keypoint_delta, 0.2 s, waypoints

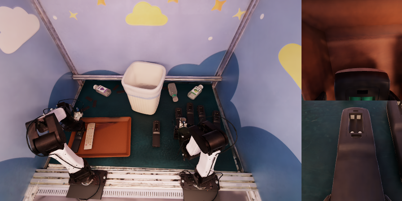R 194 881 441, 3 49 87, 100 -1 -3, 48. L -493 865 419, 0 100 9, 100 0 -2, 60. Camera 895, -1 79 61, 100 1 0

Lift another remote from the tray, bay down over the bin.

R499500500506500500495500500 L505514494496499496508501496
